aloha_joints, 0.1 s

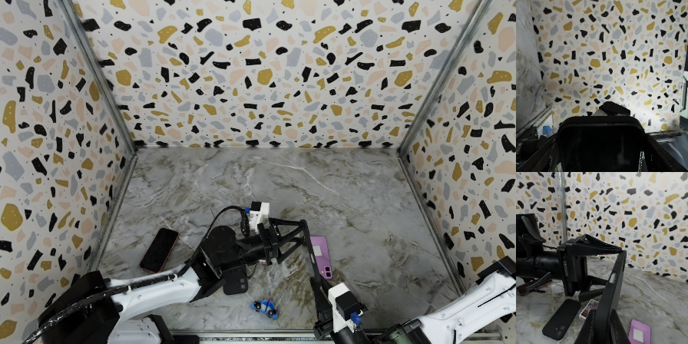R joints 115 54 38 -9 90 21, 74 -71 295, 91 40 2, 40 -91 9, 13. L joints -51 73 31 47 22 -91, 192 -42 280, 28 -96 9, -4 8 100, 74. Camera -138 62 889, 65 -1 -76, 0 -100 1
[-0.895, 1.278, 0.539, 0.822, 0.386, -1.594, 0.80, 2.004, 0.942, 0.655, -0.153, 1.575, 0.363, 0.14]

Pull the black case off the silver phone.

[-0.913, 1.247, 0.498, 0.846, 0.306, -1.597, 0.64, 2.038, 0.969, 0.658, -0.134, 1.537, 0.383, 0.00]
